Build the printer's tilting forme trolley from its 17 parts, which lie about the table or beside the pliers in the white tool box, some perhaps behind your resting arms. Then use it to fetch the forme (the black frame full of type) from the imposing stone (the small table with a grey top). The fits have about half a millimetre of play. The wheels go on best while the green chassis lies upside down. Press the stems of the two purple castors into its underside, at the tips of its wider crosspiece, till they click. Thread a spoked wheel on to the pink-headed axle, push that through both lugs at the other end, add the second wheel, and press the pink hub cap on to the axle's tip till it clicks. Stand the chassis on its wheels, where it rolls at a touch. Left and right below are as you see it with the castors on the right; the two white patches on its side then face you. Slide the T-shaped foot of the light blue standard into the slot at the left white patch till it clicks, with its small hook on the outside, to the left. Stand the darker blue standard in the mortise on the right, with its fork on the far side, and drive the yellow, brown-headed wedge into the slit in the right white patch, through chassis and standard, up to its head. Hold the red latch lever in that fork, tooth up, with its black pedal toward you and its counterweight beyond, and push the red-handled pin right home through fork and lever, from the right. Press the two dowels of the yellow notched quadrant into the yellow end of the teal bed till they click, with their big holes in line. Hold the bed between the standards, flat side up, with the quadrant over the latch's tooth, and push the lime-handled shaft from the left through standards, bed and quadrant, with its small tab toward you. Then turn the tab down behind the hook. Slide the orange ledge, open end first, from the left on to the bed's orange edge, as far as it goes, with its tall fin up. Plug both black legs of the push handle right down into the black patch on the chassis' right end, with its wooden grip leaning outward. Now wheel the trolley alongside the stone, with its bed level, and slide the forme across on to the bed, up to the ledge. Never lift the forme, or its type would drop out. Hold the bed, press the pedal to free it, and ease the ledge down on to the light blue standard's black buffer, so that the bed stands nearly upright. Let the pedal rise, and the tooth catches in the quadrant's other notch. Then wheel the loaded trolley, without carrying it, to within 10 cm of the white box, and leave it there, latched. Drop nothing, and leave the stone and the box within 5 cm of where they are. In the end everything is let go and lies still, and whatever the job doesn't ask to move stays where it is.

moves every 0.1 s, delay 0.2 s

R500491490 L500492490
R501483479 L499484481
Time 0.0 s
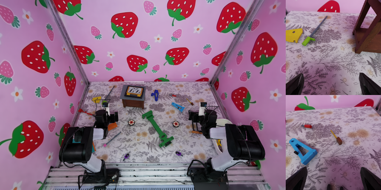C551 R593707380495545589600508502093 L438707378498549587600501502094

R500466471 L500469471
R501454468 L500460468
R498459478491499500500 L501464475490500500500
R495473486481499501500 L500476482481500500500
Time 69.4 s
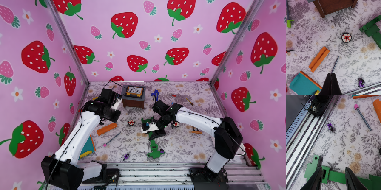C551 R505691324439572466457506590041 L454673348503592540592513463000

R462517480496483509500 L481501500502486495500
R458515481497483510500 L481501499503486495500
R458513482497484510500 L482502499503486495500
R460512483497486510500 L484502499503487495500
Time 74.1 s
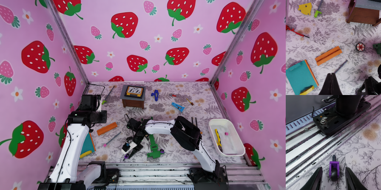C551 R474715306447558438423499564041 L438670345496586551600503501000

R498517498500502497500
R499515498500502497500
R501512500500502497500
R501510502501502498500
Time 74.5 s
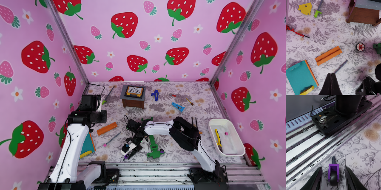C551 R473717305447558438423498564041 L438670345496586551600503501000

R502509502501502498500
R502509502501502498500
R502509502501502497500
R502508502501502498500
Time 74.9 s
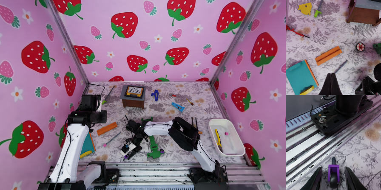C551 R472718304447558438423498564041 L438670345496586551600503501000

R501506502
R501504502
R500501502
hold
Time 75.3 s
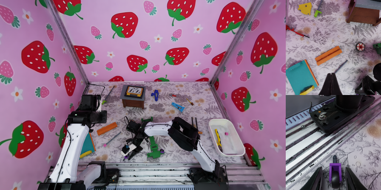C551 R473720304447559439424500565041 L438670345496586550600503501000

hold
R500500500500500500460
R500500500500500500460
R500500500499500500481
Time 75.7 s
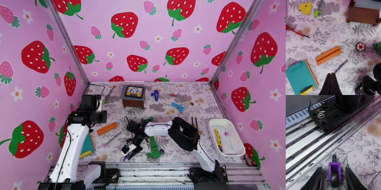C551 R473720305447560440424499566030 L438670345496586550600503501000

R500499500499500500484
R500499500499500500484
R500499500499500500484
R500488500
R500476500
R501470499502501497490
R502464499505502494490
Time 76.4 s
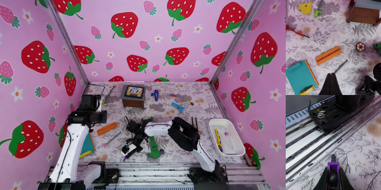C551 R473720305447560440425500566017 L438670345496586550600503501000

R505462499508502492490
R507461497511502491490
R510468497512503489490
R514475498512503488490
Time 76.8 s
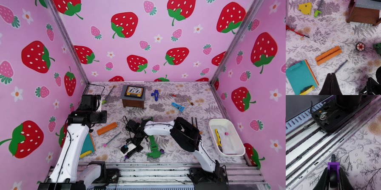C551 R475715304453567443426505567017 L438670345496586550600503501000

R516480500512503487490
R518481501513503487490
R518479502514503488490
R519477502515503489490
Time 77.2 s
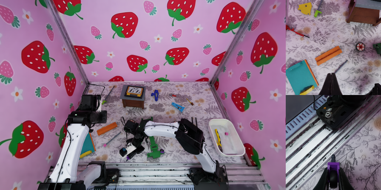C551 R479714303461577449428509569017 L438670345496586550600503501000

R519476503515502489490
R520477505515502489490
R521479506516502489490
R523479506516502489490
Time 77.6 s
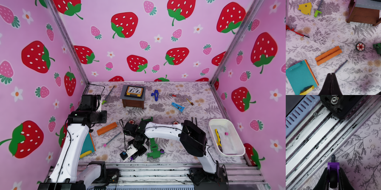C551 R484712302472587459430511571017 L438670345496586550600503501000

R525478506517501489490
R527476507518501489490
R530475509520501488490
R532474510521501487490
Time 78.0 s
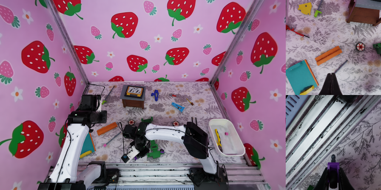C551 R491711303484594471433511573017 L438670345496586550600503501000

R534473511521500487490
R534473512521500487490
R534472513521500487490
R531473513520499489490
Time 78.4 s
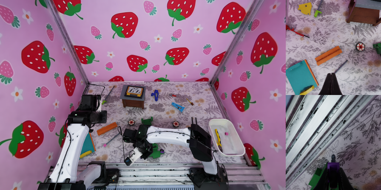C551 R498708304497599488434507574017 L438670345496586550600503501000

R526475512517499492490
R518483510512499495490
R514490507509500497490
R511495505506499498490
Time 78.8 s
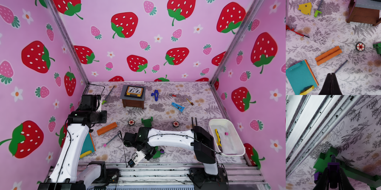C551 R505705306508600504434503575017 L438670345496586550600503501000

R509497503505499499490
R504497503504499501490
R502498502504499502490
R502498502504499502490
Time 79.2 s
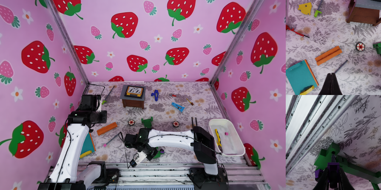C551 R508706307512599507434503575017 L438670345496586550600503501000

R502496502504499502490
R501493502503499502490
R500491502503499502490
R501490502503499502490
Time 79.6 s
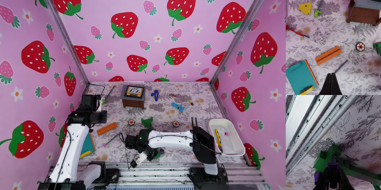C551 R508709307512599508434502575017 L438670345496586550600503501000

R501490502503499502490
R501490502503499502490
R501490501502499501490
R501491501
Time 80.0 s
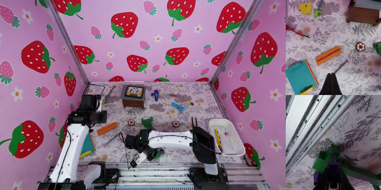C551 R508708308512599509434502575017 L438670345496586550600503501000

R501494500
R502497500
R502498500
hold
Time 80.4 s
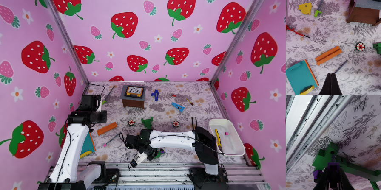C551 R508707308511599510434499575017 L438670345496586550600503501000

hold
hold
R498499500
R498499500
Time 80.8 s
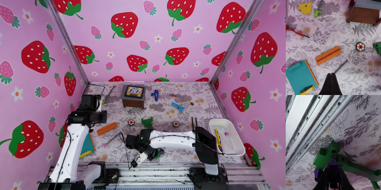C551 R509706308512599510434500575017 L438670345496586550600503501000

R498499500
R498499500
hold
R500502502
R502505503
R503508504501500499490
R503509505
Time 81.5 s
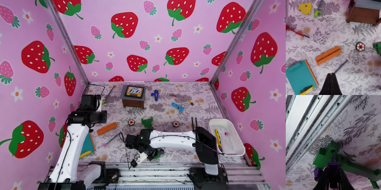C551 R508706308511599510434500575017 L438670345496586550600503501000

R503509505
R504509504
R504509504
R504509503
R504508503
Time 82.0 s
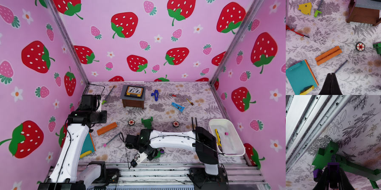C551 R508706308511599511434499575017 L438670345496586550600503501000

R503508503
R503506503
R501504502
R501503502
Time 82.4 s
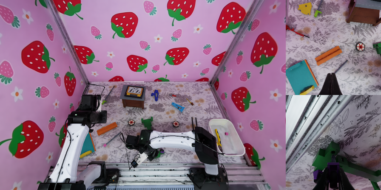C551 R509708308511599511433499574017 L438670345496586550600503501000

R501502501
hold
hold
hold
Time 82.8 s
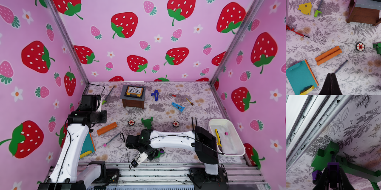C551 R509708309511599511433499574017 L438670345496586550600503501000

hold
R501502500
R501502500
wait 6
R500502500499500499490
R501504500
R500505500
R500507499
R500509499
R500509499
R500509499
R500509499
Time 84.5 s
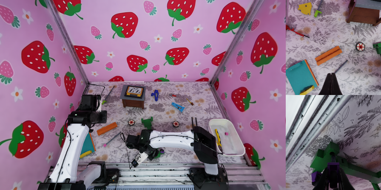C551 R509709309512599511433499574017 L438670345496586550600503501000

R500509499
R500509499
R500509499
R500509499
R500509499
R500509499
R500509499
R500505499
R500502499
R500498499
R500495499
R500495499
R500495499
R500495499
R499495499
R499496499
R499498499
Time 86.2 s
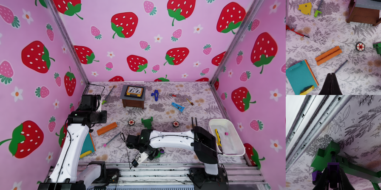C551 R510709309512599511433500574017 L438670345496586550600503501000

hold
hold
hold
hold
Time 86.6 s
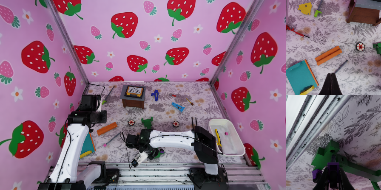C551 R509708309512599511433500574017 L438670345496586550600503501000

R499502498
R499503496
R499503497
R499503498
R499503498
R499503498
R499503498
R499503498
R499503498
R499502498
R499502498
R500502499
hold
R501501499
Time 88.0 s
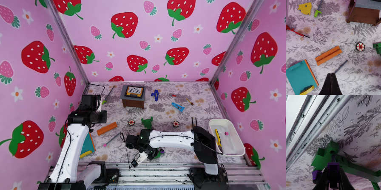C551 R509708309512599511433500574017 L438670345496586550600503501000

R502501499
hold
hold
hold
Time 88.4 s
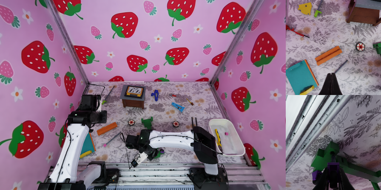C551 R509709309512599511433500575017 L438670345496586550600503501000

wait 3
R500500500
hold
R500501499
R500502500
R500504500
R499505500
R499506500
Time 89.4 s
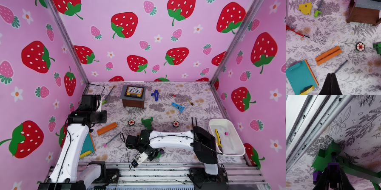C551 R510709309513599511433500575017 L438670345496586550600503501000

R500506501
R500507501
R500505501
R501504502
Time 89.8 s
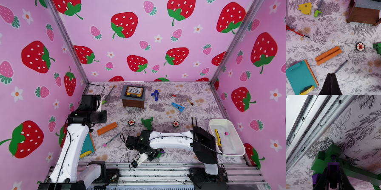C551 R509710308512599510433500575017 L438670345496586550600503501000

R501503502
R501502501
R501502501
R501502501
R501502502
R501501501
hold
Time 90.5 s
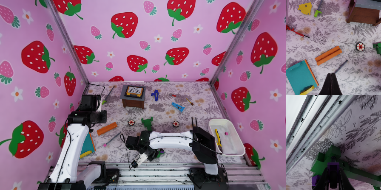C551 R509711308512599510433500575017 L438670345496586550600503501000

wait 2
R501503501
R500506500
R500506500
R500507500
R500509500
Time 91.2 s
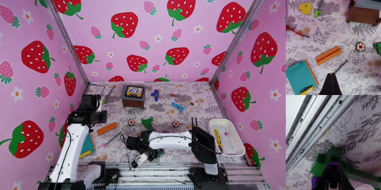C551 R509712308512599510433500575017 L438670345496586550600503501000

R500509500
R500508500
R501505499
R501504499
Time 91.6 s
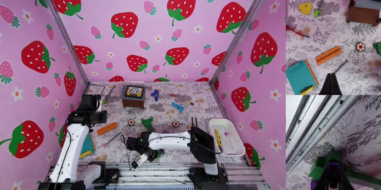C551 R509714308512599510433500575017 L438670345496586550600503501000

R501504500
R501503500
R500502500
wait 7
R500501500500500500515
R500500501500500500515
R500494501500500500513
R499485501
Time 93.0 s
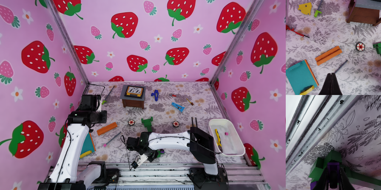C551 R509715308513599510433501575024 L438670345496586550600503501000

R503476506
R506467510
R504469510
R501471508501500503500
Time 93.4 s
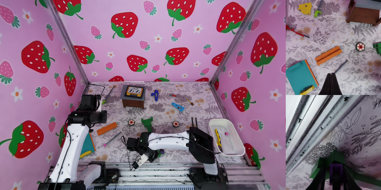C551 R511715308515598510433503575031 L438670345496586550600503501000

R499475506501499504500
R498477505501498503500
R497478505501498504500
R497478505501498504500
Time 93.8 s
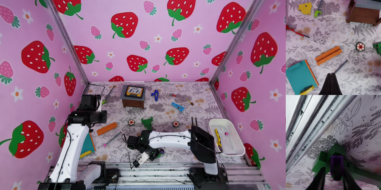C551 R512713309516598509434504575031 L438670345496586550600503501000

R497481504501499504500
R499488503
R500496501
hold
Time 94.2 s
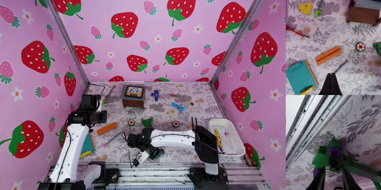C551 R511708310513599510433501575031 L438670345496586550600503501000

R500502500
R499502500
R499502500
R499502500
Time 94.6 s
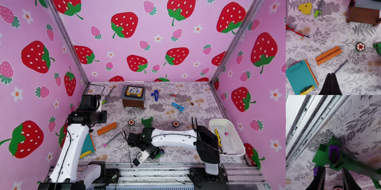C551 R511707310513599510433501574031 L438670345496586550600503501000

R499502500
R499502500
R499502500
R499502500
R499502500
R499502500
R499502500
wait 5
R500500501500500500469
R500500501500500500469
R500503500500500500489
R500506500
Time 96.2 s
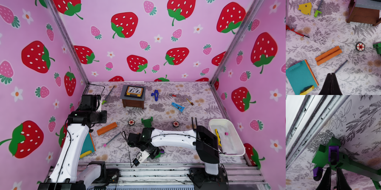C551 R511707310513599510433501574006 L438670345496586550600503501000

R500510500
R502512500
R506515498500500498500
R510516497499500496500
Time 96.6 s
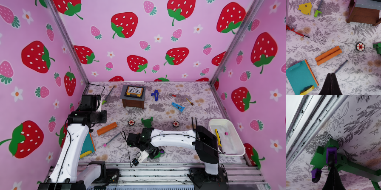C551 R510708310511599511433500574000 L438670345496586550600503501000

R510518495497500495500
R509519493497500495500
R507515493497500496500
R506510494497500498500
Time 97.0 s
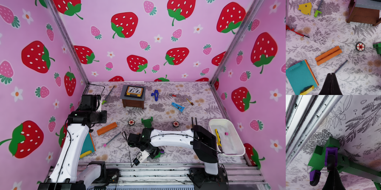C551 R512711312515598512434501575000 L438670345496586550600503501000

R500502495498500501500
R498497496499500503500
R496494497499500504500
R494492497500500505500
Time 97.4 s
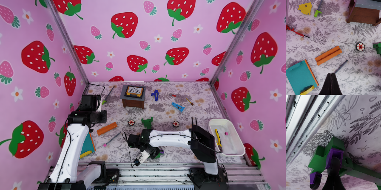C551 R513713311517598511434503575000 L438670345496586550600503501000

R494492497500500505500
R495492497499500504500
R495492497499500504500
R495492497500500504500
R495492497499500504500
R496493497499500504500
R496493497499500504500
R496493497499500504500
R498495497
R500498498
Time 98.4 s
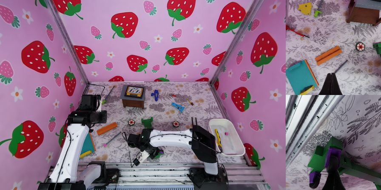C551 R511711311513598511434501575000 L438670345496586550600503501000

R501501499
R502502499
R502502499
R502502499
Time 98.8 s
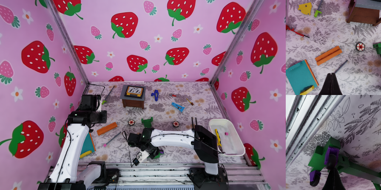C551 R511710311512599511434500575000 L438670345496586550600503501000

R502502499
R502502499
R502502499
R502501500
R502502500
R502501500
R502501500
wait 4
R501490499 L497507498498503501540
R501479499501499499500 L494514495496506502540
R497478503501502501500 L491522492493510503529
R491478508501505504500 L491530488491514502505
R488485512500509506500 L492533486491516502500
R487491514500511506500 L494535485491518501500
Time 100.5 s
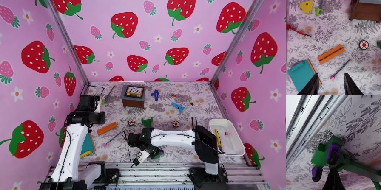C551 R511708311513599510434501575000 L435672344496587548600506498043

R485495516499513507500 L497534485492519500500
R483499517499514508500 L497532485493520498500
R478504521499516510500 L498531485494520497500
R472508526498519512500 L500531485495520496500
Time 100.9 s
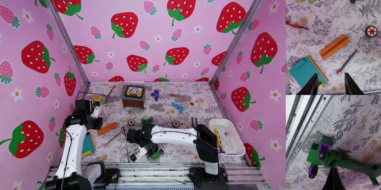C551 R508705313507599510440497580000 L430682339500591540599507485044

R467509531498521513500 L503531483496521495500
R465509534498522515500 L504530482498521495500
R464507535498522516500 L505529482499521494500
R465506536498522516500 L506527482501521493500
